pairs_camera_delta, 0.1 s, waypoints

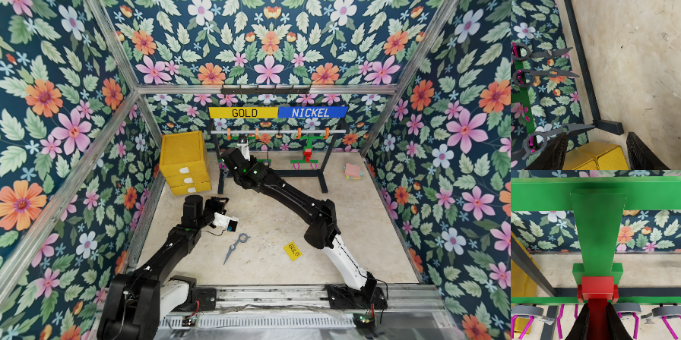R -47 -52 864, -2 -42 91, 100 0 2, 16. L -125 147 856, 51 -23 83, -26 88 40, 52. Camera 886, 0 -63 -77

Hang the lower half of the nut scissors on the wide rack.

R: position x=+0 y=+1 z=+2 rotation rx=-0.1 ry=+0.2 rz=-0.2 grip=-14 | L: position x=+9 y=+46 z=-10 rotation rx=-17.4 ry=-0.8 rz=+2.7 grip=+1
